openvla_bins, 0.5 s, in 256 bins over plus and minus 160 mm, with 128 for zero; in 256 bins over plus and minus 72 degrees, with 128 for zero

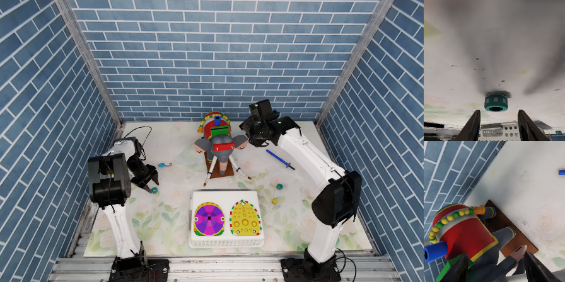R 153 -37 873, -18 0 98, 64 76 12, 62. L -263 206 933, 35 76 55, 55 -64 53, 43. Camera 882, 1 -64 -77

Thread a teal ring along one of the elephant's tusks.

128 127 126 129 129 128 170 122 139 131 124 126 128 119
